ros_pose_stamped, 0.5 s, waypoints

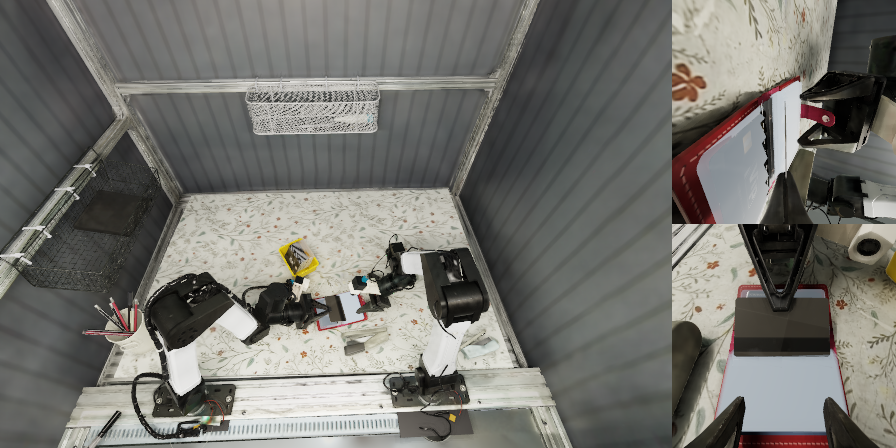R 245 -139 25, -15 78 -61, 98 19 0, 54. L 222 -43 31, 20 -90 -37, 9 -36 93, 0. Camera -137 -67 886, 63 -1 -78, -4 -100 -1
right_pose: {position: {x: 0.2453, y: -0.1386, z: 0.0253}, orientation: {x: -0.569, y: -0.692, z: -0.282, w: 0.343}}
right_gripper: {position: 0.0542}
left_pose: {position: {x: 0.2215, y: -0.0425, z: 0.0313}, orientation: {x: 0.823, y: 0.095, z: 0.061, w: 0.556}}
left_gripper: {position: 0.0003}

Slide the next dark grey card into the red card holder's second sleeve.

right_pose: {position: {x: 0.2435, y: -0.1440, z: 0.0154}, orientation: {x: -0.575, y: -0.702, z: -0.262, w: 0.328}}
right_gripper: {position: 0.0551}
left_pose: {position: {x: 0.2212, y: -0.0426, z: 0.0278}, orientation: {x: 0.824, y: 0.097, z: 0.068, w: 0.554}}
left_gripper: {position: 0.0000}
